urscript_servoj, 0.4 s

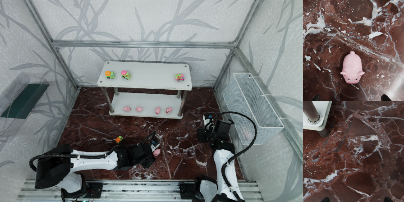R joints -17 55 37 -30 -16 -16, 278 -345 139, 69 6 -72, 8 -100 0, 53. L joints -69 90 47 -7 -13 -15, 170 -52 70, 42 -50 -76, -77 -64 0, 60. Camera -110 -52 894, 62 0 -78, 1 -100 0
servoj([-0.3012, 0.9586, 0.6477, -0.5270, -0.2717, -0.2772]) # right
rq_move(107) # right
servoj([-1.1996, 1.5771, 0.8190, -0.1193, -0.2225, -0.2598]) # left
rq_move(85) # left

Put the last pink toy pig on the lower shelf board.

rq_move(105) # right
servoj([-1.2024, 1.5838, 0.8154, -0.1153, -0.2312, -0.2527]) # left
rq_move(86) # left
